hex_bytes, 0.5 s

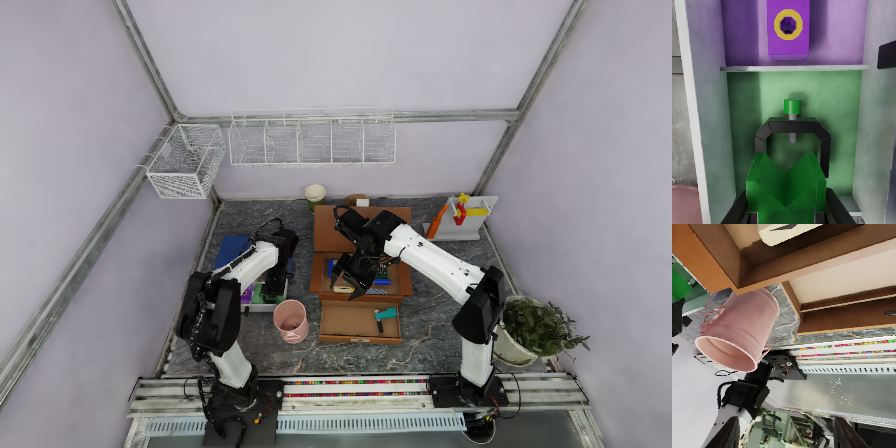R 9 687 329, -44 85 -28, 83 27 -49, 55. L -212 820 396, -25 97 -1, 1 1 100, 40. Camera 888, -1 77 63, 100 1 0

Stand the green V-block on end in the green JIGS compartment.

800800800800800800699803805806809805803FFF
